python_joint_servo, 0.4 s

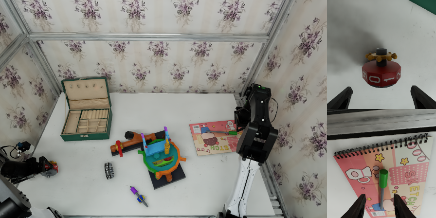R joints -20 141 136 -85 -3 75, 449 -452 79, 3 6 -100, -100 9 -2, 42. L joints 48 84 54 -57 23 30, 212 442 77, 33 -22 -92, 25 -92 31, 89. Camera -113 -62 867, 65 -1 -76, 0 -100 2
right.servo_j([-0.355, 2.469, 2.373, -1.483, -0.047, 1.318])
right.gripper.move(0.042)
left.servo_j([0.835, 1.461, 0.934, -0.988, 0.401, 0.518])
left.gripper.move(0.089)

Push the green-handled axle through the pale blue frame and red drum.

right.servo_j([-0.356, 2.481, 2.376, -1.506, -0.038, 1.326])
